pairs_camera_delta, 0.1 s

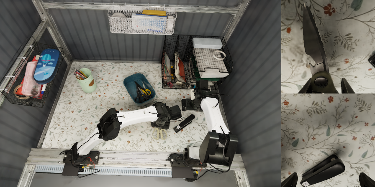R 301 85 927, 1 29 96, 100 2 -2, 90. L 120 191 948, 8 40 91, 97 17 -16, 41. Camera 963, 0 -53 -85

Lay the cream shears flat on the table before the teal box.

R: position x=-1 y=+1 z=-1 rotation rx=-0.6 ry=-0.4 rz=+0.0 | L: position x=-3 y=+11 z=+33 rotation rx=+1.5 ry=-1.5 rz=+0.2 grip=-5
